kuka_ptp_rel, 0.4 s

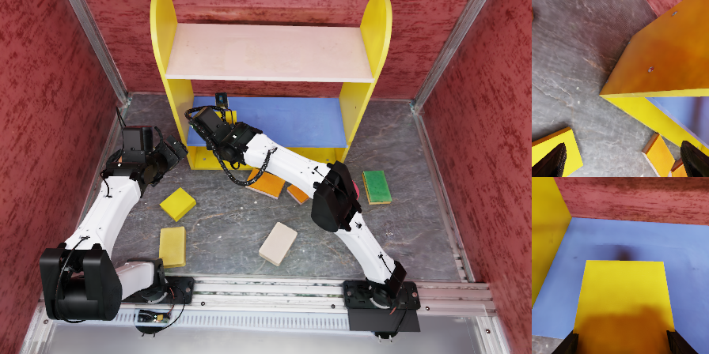R joints 56 135 130 -43 37 35, 414 136 198, 80 11 -59, 13 -99 0, 58. L joints 1 65 46 -27 8 -45, 326 283 173, 69 -13 -72, 44 -71 55, 91. Camera -191 22 923, 53 -1 -85, 2 -100 2

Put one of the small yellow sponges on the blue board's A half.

R: PTP_REL {A1 -2.47, A2 5.42, A3 7.18, A4 -1.33, A5 -0.07, A6 0.32}
R: GRIP(47.4)
